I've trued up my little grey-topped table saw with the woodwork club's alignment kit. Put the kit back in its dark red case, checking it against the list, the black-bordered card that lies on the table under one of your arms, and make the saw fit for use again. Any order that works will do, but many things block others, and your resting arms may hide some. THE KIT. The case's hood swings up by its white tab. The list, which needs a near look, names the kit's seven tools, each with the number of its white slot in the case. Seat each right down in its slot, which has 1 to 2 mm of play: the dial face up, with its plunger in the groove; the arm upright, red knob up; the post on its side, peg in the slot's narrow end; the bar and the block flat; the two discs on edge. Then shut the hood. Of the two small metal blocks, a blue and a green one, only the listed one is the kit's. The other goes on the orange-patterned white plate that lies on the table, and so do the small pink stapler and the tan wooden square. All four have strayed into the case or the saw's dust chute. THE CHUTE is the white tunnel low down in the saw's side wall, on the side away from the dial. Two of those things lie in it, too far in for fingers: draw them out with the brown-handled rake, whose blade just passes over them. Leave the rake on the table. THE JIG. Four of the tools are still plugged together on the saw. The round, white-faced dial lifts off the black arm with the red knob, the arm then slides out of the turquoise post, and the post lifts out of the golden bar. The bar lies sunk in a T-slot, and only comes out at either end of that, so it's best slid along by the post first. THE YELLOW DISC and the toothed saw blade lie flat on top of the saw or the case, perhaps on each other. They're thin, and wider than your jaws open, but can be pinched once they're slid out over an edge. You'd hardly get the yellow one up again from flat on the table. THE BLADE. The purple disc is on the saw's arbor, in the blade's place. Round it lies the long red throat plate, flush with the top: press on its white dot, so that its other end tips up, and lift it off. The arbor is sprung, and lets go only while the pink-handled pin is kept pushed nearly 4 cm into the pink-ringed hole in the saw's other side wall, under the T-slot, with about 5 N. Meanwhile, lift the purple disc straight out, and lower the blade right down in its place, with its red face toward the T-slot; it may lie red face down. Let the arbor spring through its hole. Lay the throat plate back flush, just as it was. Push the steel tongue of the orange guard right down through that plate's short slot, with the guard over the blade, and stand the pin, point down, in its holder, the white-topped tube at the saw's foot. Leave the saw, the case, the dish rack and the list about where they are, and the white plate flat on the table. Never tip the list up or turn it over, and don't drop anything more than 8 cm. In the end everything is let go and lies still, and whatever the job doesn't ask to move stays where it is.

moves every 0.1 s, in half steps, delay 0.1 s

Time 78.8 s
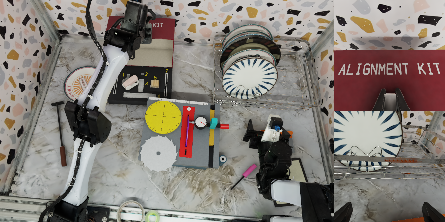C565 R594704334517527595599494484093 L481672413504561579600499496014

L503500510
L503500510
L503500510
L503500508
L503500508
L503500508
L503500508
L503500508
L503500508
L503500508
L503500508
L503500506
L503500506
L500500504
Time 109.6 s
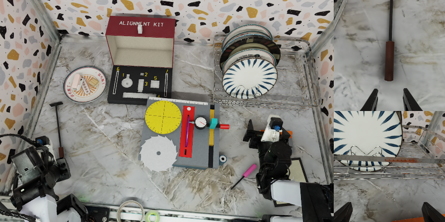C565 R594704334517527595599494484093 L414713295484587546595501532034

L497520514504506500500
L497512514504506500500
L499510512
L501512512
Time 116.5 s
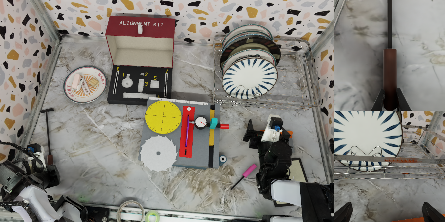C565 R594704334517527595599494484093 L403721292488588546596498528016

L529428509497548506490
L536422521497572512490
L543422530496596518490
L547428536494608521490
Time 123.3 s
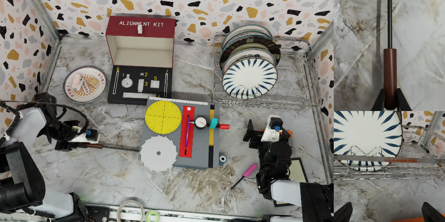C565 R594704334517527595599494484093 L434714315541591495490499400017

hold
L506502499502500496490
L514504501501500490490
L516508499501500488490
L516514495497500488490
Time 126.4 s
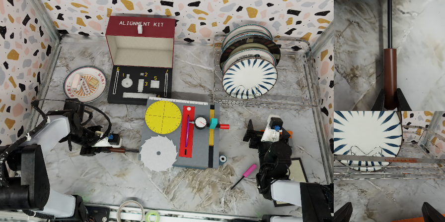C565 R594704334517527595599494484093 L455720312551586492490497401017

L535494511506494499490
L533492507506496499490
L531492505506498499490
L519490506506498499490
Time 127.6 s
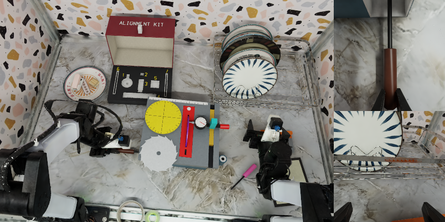C565 R594704334517527595599494484093 L462719311551586493489499401016

L500500504
hold
hold
L494502501499498510490
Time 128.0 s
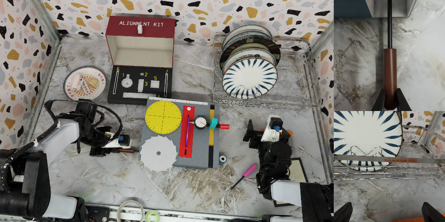C565 R594704334517527595599494484093 L462719312551586494490499401016

L490504501500494520490
L494500501502498520490
L494498505504500520490
L493500507503500516490
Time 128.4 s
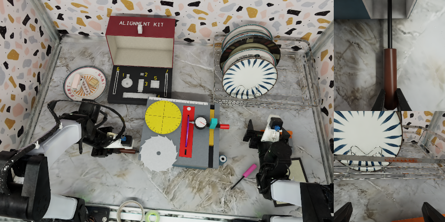C565 R594704334517527595599494484093 L464719311548587494490499401016

L489500507503500514490
L487500509503498512490
L485500511503498510490
L485500509503498510490
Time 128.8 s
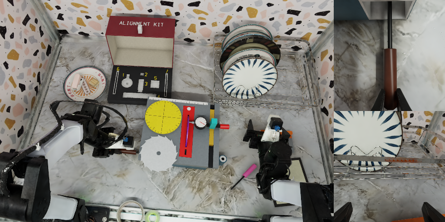C565 R594704334517527595599494484093 L464719311547588494489499401017

L485500509503498510490
L487500509503500510490
L487500509503500510490
L488502505501500508490
L490506501501500508490
L492506501
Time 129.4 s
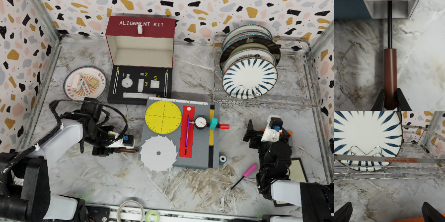C565 R594704334517527595599494484093 L464718312545589495489500401017

L494506501
L492506501
L494506501
L494506501
L494506501
L494504501
L494504499
L496504498
L496504498
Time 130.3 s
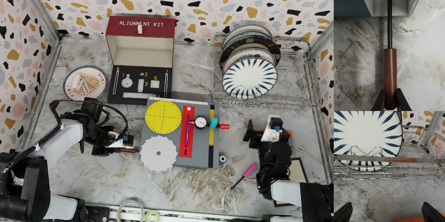C565 R594704334517527595599494484093 L463718312544590495490500401017

L498502498
hold
L506500495
L506500497
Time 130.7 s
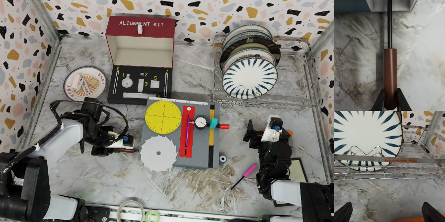C565 R594704334517527595599494484093 L462719312542591495490500401017

L506500497
L506500497
L506500495
L504500496
L493500495
L483500493498504498490
L475500494
L469500495
L469500495498506498490
L472500497498506500490
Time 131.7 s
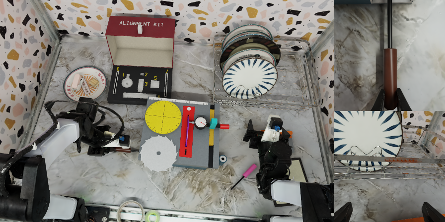C565 R594704334517527595599494484093 L459719312541591496490500400017

L472500497498506500490
L470500499500508500490
L464498499500508500490
L460498500500508500490
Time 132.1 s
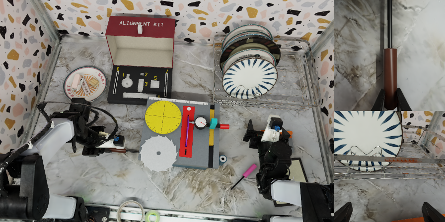C565 R594704334517527595599494484093 L454719312541591495490499401017

L458496502500508500490
L454494504500508500490
L454494504500508500490
L452494504500508500490
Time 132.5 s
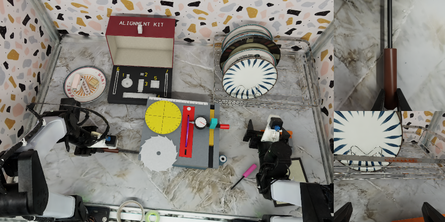C565 R594704334517527595599494484093 L447719312541591495489499401017

L454494504500508500490
L454494504500506500490
L454494502498506500490
L452492500496504500490
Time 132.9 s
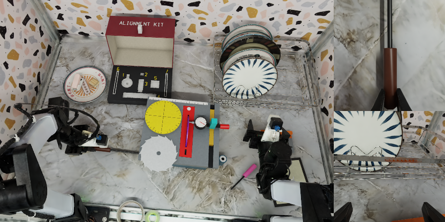C565 R594704334517527595599494484093 L439719313540592495489499401017

L454484500497502506490
L458476498495502511490
L462466499497502514490
L464460499499502516490
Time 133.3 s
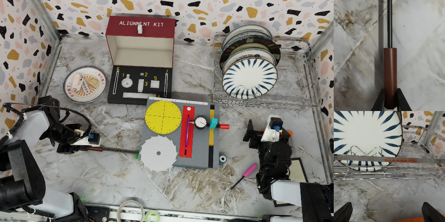C565 R594704334517527595599494484093 L433718313537593493490497401017

L462456499500502518490
L460452500502502520490
L458450502502502520490
L462450501504502518490
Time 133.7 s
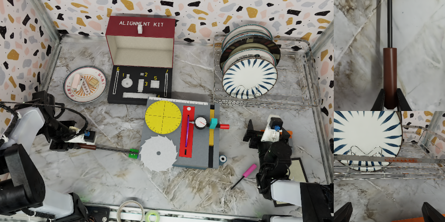C565 R594704334517527595599494484093 L427713314528596493490495401017

L462452503503504516490
L460454504505504516490
L460454506505502514490
L460454506505502514490
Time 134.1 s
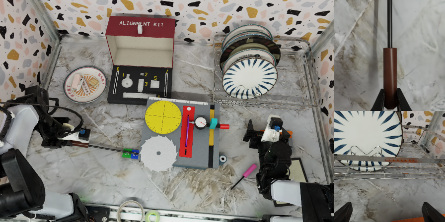C565 R594704334517527595599494484093 L422708314519598494490495401017

L465456511507502511490
L469458515509500509490
L481468512509500505490
L491476509508500501490
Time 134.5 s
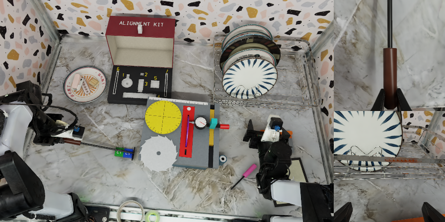C565 R594704334517527595599494484093 L416704316512599495490496401017

L499482506506502499490
L501482506508502497490
L501482506508502497490
L501482506508502497490
L501484506506500497490
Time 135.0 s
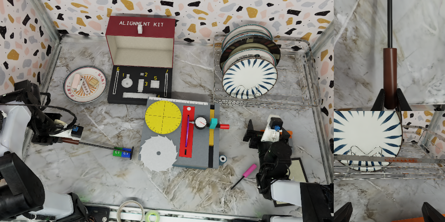C565 R594704334517527595599494484093 L415703316511599496490497401017

L505488506
L506494503
L508498499
L508498499
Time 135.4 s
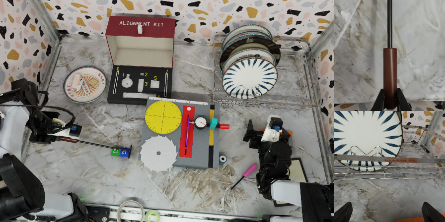C565 R594704334517527595599494484093 L414701317509600498490499401017

L510498499
L508498501
L506500501
L504500502
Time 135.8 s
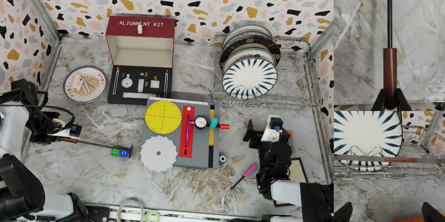C565 R594704334517527595599494484093 L415701316511599498490499400017

hold
hold
hold
hold
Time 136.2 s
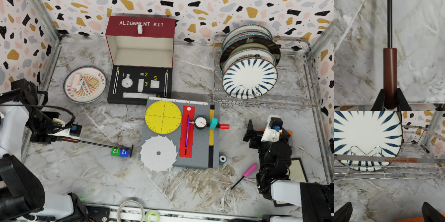C565 R594704334517527595599494484093 L415701316512599498490499400017

L509482489496500498490
L518464478490498497490
L521446488496490496490
L524438500502482498490
L519446510518454496490
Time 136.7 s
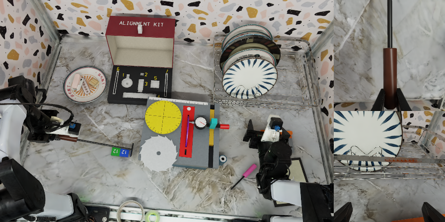C565 R594704334517527595599494484093 L416695316512599498492499400016

L513454515532430493490
L495472507537410491490
L480492502539398486490
L461514494535392483490
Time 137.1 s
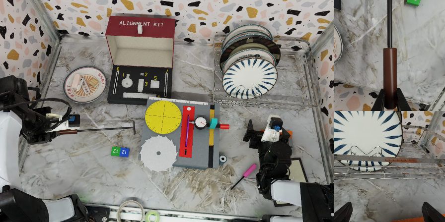C565 R594704334517527595599494484093 L418686315512598516522513403016

L453522494535392483490
L449528493532394481490
L447530491532394481490
L447536489532394479490
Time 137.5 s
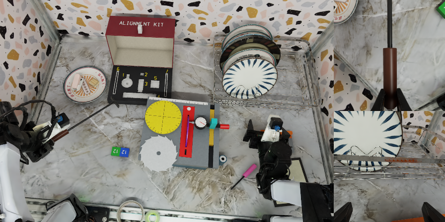C565 R594704334517527595599494484093 L412690308505594533569521431017

L444542485532394477490
L446550483532398477490
L448556481530402477490
L454560484526416480490
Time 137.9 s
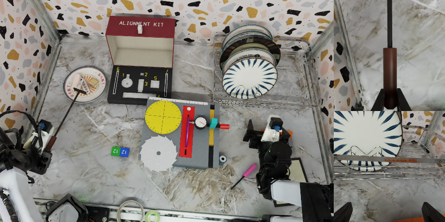C565 R594704334517527595599494484093 L407698300496590543596515477017

L457560486524426482490
L461560492523440488490
L463560495519448492490
L468558501516464499490
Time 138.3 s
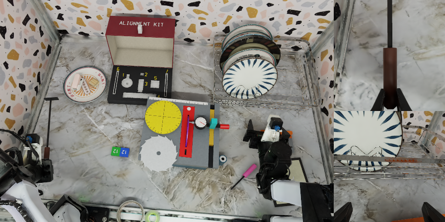C565 R594704334517527595599494484093 L404709294490589545599503515017

L470556507512476503490
L475550510511488505490
L477542512509494507490
L481532512507496507490
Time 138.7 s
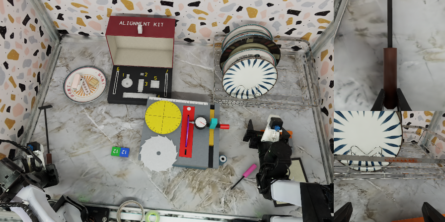C565 R594704334517527595599494484093 L404719292489589545596499527017

L487528507505498506490
L487518507505498506490
L485512509505498506490
L483506510505498508490
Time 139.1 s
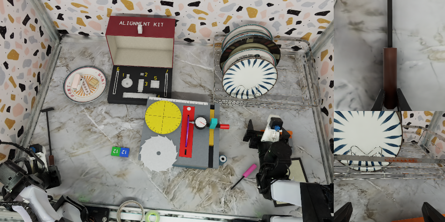C565 R594704334517527595599494484093 L404722291489589544596498527017

L483506510505498508490
L485506509505498508490
L485506509505498508490
L485504509505498506490
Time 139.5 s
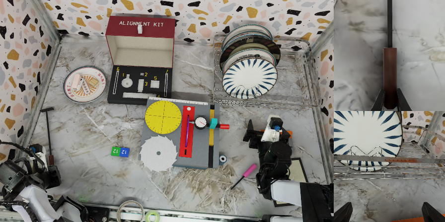C565 R594704334517527595599494484093 L404723292489589545596498527017

L487502507503498506490
L492502505
L496502500
hold
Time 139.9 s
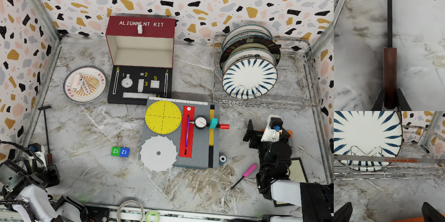C565 R594704334517527595599494484093 L402723293487587547596500528017

L500502496
L500502496
L500502496
L500502496
L500502496
L500502496
L500502496
L500502496
L500502496498500500514
L500502496498500500510
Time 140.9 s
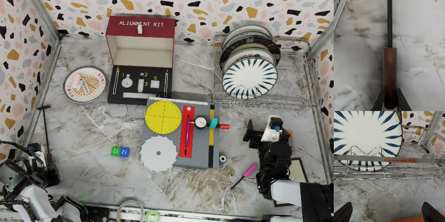C565 R594704334517527595599494484093 L402723293486587547596500528017

L500502496498500500508
hold
L502496504
L502496504
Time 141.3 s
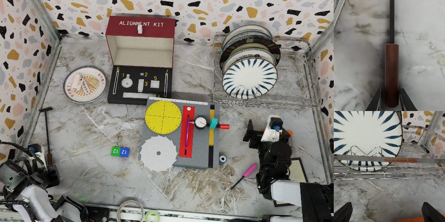C565 R594704334517527595599494484093 L402723292485588545596501529026

L502496504
L502496504
L505496506
L505496506
L502496504
L500496504
L500496504
L500496504
L498498502
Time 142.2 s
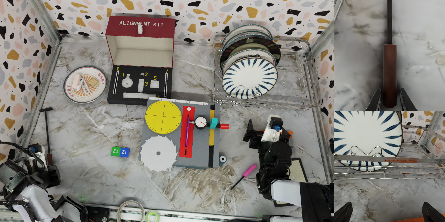C565 R594704334517527595599494484093 L402723292486588546596500528026

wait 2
L496496502
L498498500
L496498500
L498498500
L517486486495502492500
L536474473491506485500
L540454474493514489500
L538440480495522492500
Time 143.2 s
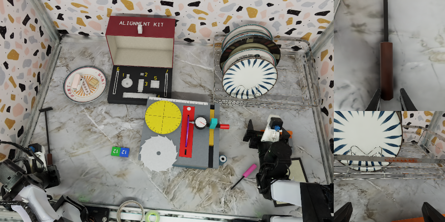C565 R594704334517527595599494484093 L404720291489589545596498527026

L549442506498550498500
L561446527500576500500
L574464543500594498522
L579474549502600498522
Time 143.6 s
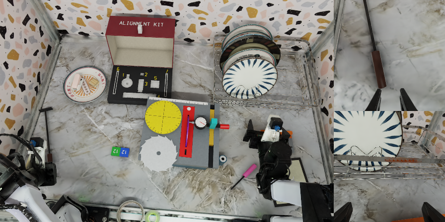C565 R594704334517527595599494484093 L409709294498588548600501502030

L583486549504602496513
L585488546506600497500
L590492542510600495500
L592494540511600493500
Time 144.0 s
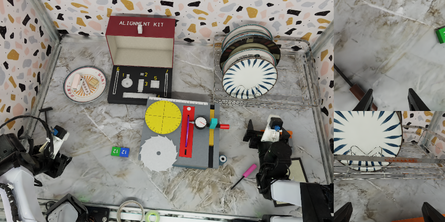C565 R594704334517527595599494484093 L421707303524588542587499451047

L597500533513598491500
L601502531513598489500
L609508524515598487500
L610512522517596484500
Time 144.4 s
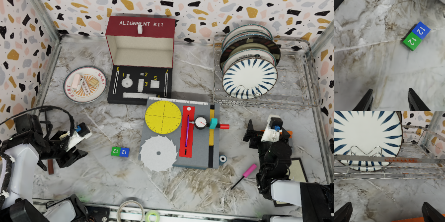C565 R594704334517527595599494484093 L436707310546585527551499414047

L610520516514586483500
L608526512512578483500
L595532505508560483500
L586536498505548486500
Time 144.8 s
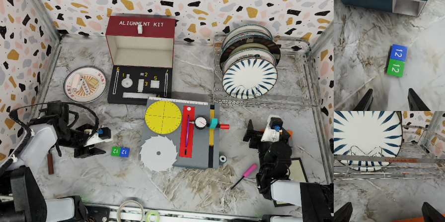C565 R594704334517527595599494484093 L453711313559580506508502400047

L561532488497530488500
L544528480491518493500
L522518482491508495500
L510510483491502495500
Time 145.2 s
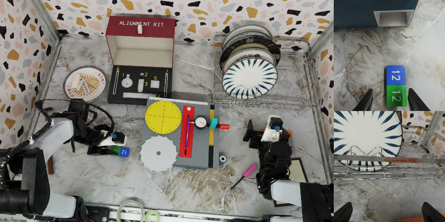C565 R594704334517527595599494484093 L462716313562579496490503401048

L506506481491500495500
L506506479489500495500
L506506479489500495500
L506506479489500495500
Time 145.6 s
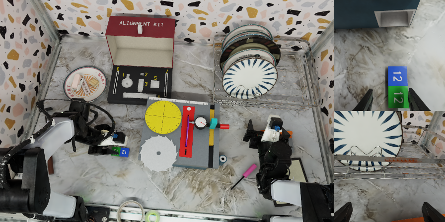C565 R594704334517527595599494484093 L463717313562578496489504401048

L504506480490500497500
L502506480492500497500
L503504484492500499500
L501504488494500499500
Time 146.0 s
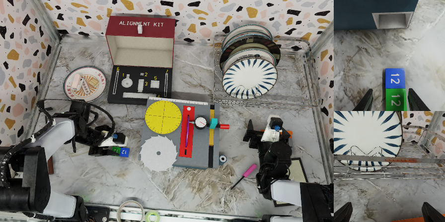C565 R594704334517527595599494484093 L463717312563577494489501401048

L499502494
hold
hold
hold
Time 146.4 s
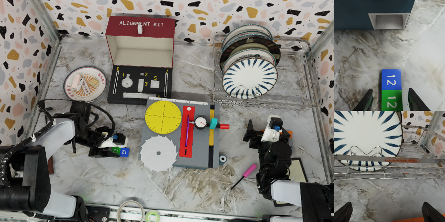C565 R594704334517527595599494484093 L464717311564577493489499401048

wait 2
L509510507504498502500
L517518514506494501500
L522524516506494499500
L522524518506494499500
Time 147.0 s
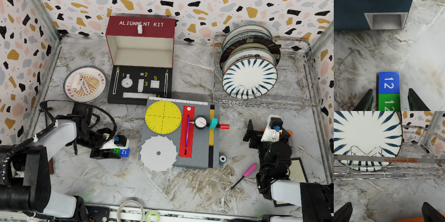C565 R594704334517527595599494484093 L465719310564577492489499401048

L517520512504496500500
L516518505502498500500
L511510505
L507506509
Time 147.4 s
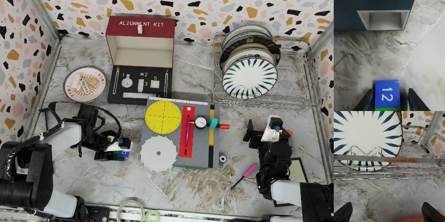C565 R594704334517527595599494484093 L468723309563577491488498401048

L503500514
L503500514
L503500512
L503500512
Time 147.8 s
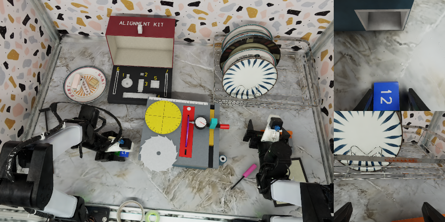C565 R594704334517527595599494484093 L468723309563577492489498401048

L503500510
L503500506
L500500504
hold
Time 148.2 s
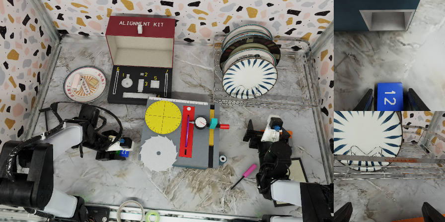C565 R594704334517527595599494484093 L468723310564577493490499401048

hold
L500500500500500500460
L500498500500500500460
L500498500500500500470
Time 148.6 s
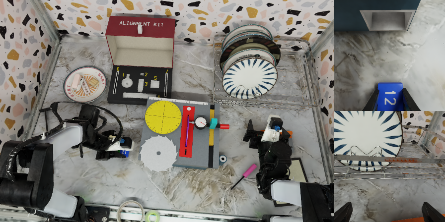C565 R594704334517527595599494484093 L468723310564577493490499400031

L500498500500500500469
L500498500500500500469
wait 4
L499482490494500501490
L498464478488500501490
L497446484488498503490
